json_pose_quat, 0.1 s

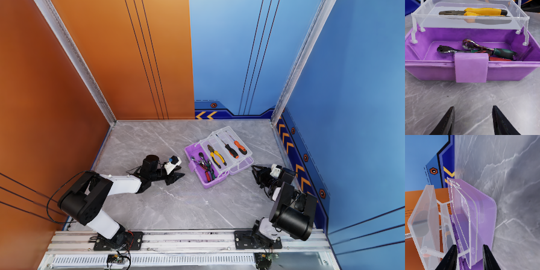R 314 -341 73, 82 43 -38, -34 -17 -92, 30. L 304 50 74, 38 -79 -48, -89 -45 4, 44. Camera -131 -65 883, 65 0 -76, -1 -100 0
{"right": {"position": [0.314, -0.341, 0.073], "rotation": [0.477, -0.710, 0.433, -0.285], "gripper": 0.030}, "left": {"position": [0.304, 0.050, 0.074], "rotation": [0.281, 0.738, -0.441, 0.427], "gripper": 0.044}}

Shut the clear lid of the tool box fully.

{"right": {"position": [0.331, -0.335, 0.066], "rotation": [0.475, -0.710, 0.435, -0.285], "gripper": 0.026}, "left": {"position": [0.316, 0.036, 0.084], "rotation": [0.239, 0.764, -0.463, 0.380], "gripper": 0.070}}
